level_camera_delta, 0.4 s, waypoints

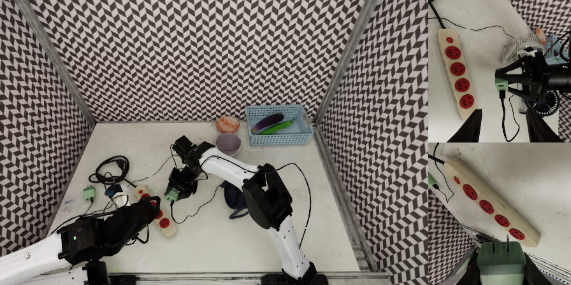R -160 764 387, -59 76 -27, 81 53 -25, 40. L -204 678 307, 21 62 76, 73 -61 30, 52. Camera 875, -1 77 64, 100 1 0

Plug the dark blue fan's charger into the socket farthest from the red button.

R481468493493516512460 L500500500500500500499
